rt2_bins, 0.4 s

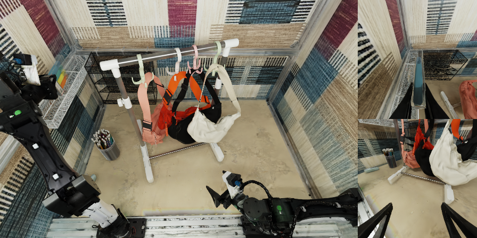R 133 -96 174, 77 59 -24, 61 -79 0, 92. L 404 504 492, 98 1 -17, 0 -100 -7, 19. Camera -110 55 881, 62 0 -78, -2 -100 -1

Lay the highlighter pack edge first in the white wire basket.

0 128 128 128 128 128 128 0 164 141 127 134 130 127 255
